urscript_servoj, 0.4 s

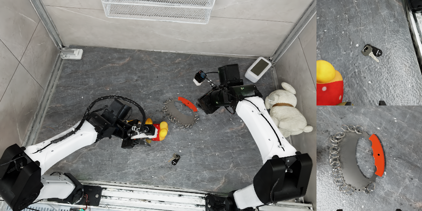R joints 14 93 79 -50 -15 -27, 372 -170 177, 35 35 -87, 70 -72 -1, 52. L joints -34 80 49 -29 41 50, 201 39 132, -7 -75 -66, -100 8 2, 28. Camera -47 -12 924, 46 2 -89, 8 -100 1
servoj([0.2506, 1.6293, 1.3860, -0.8723, -0.2579, -0.4684]) # right
rq_move(115) # right
servoj([-0.5863, 1.4037, 0.8495, -0.5144, 0.7105, 0.8707]) # left
rq_move(178) # left

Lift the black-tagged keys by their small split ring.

servoj([0.3111, 1.9318, 1.6311, -1.0217, -0.1248, -0.4587]) # right
servoj([-0.7362, 1.5078, 0.8406, -0.3487, 0.5763, 0.9364]) # left
